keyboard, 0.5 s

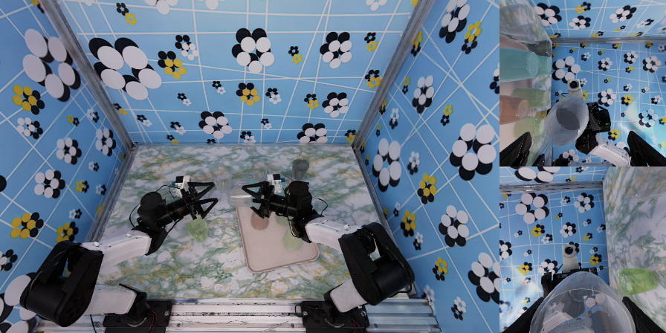R -14 675 429, -93 10 36, 8 99 -9, 71. L -129 654 422, 87 0 49, 0 -100 0, 91. Camera 876, -1 77 64, 100 1 0

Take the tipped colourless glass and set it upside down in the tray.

R> a9 s1 j2 x41 L> f1
